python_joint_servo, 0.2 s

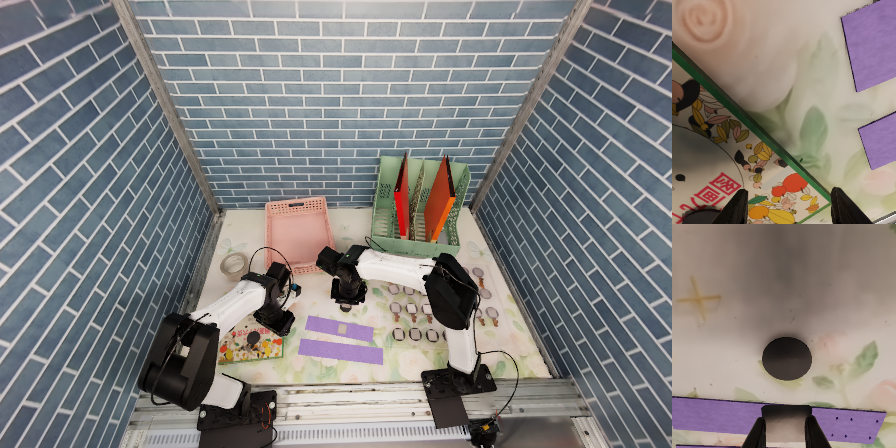R joints 49 113 86 -60 0 61, 250 -18 66, 2 2 -100, -22 -98 -3, 23. L joints -25 84 48 -54 6 13, 195 195 51, -6 -9 -99, -62 -78 11, 49. Camera -139 68 891, 66 -8 -75, -11 -99 1
right.servo_j([0.859, 1.979, 1.503, -1.042, 0.007, 1.071])
right.gripper.move(0.023)
left.servo_j([-0.435, 1.471, 0.829, -0.938, 0.110, 0.232])
left.gripper.move(0.049)

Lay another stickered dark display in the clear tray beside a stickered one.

right.servo_j([0.833, 2.055, 1.557, -1.062, 0.004, 0.994])
right.gripper.move(0.018)
left.servo_j([-0.310, 1.370, 0.784, -0.988, 0.049, 0.432])
left.gripper.move(0.050)
